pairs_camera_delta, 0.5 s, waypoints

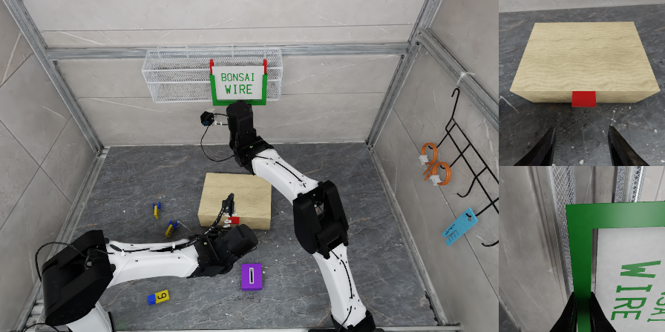R -28 -194 905, -2 -71 70, 0 -70 -72, 15. L -57 190 858, 5 -19 98, 100 4 -4, 55. Camera 885, -1 -65 -76

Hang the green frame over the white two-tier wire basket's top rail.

R: position x=+4 y=-23 z=+24 rotation rx=-0.7 ry=+1.4 rz=-0.7 grip=-15 | L: position x=+1 y=+1 z=+1 rotation rx=-0.2 ry=+0.3 rz=+0.1 grip=+1
